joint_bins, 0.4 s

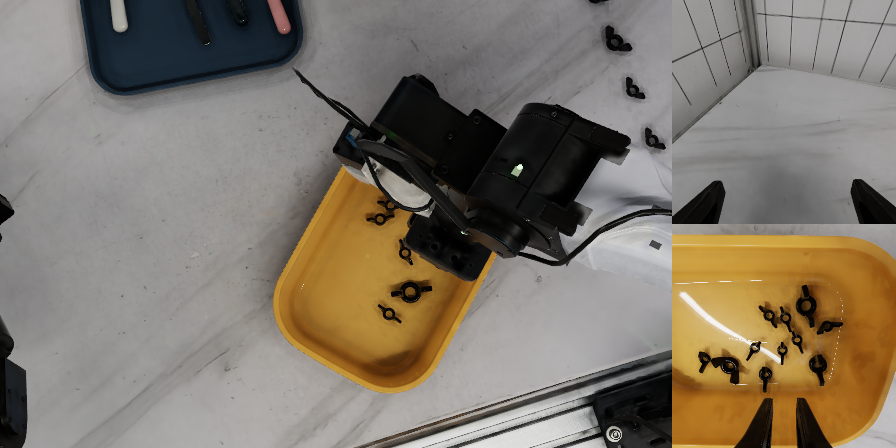R joints 39 93 67 -58 -1 -4, 233 -109 87, 8 7 -99, 69 -72 0, 19. L joints -3 91 24 48 -22 -9, 395 349 99, 89 33 -32, 35 -94 3, 92. Camera 156 8 772, 14 -3 -99, -29 -96 -1

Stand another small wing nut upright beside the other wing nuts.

128 132 116 145 128 128 54 128 128 128 128 128 128 255
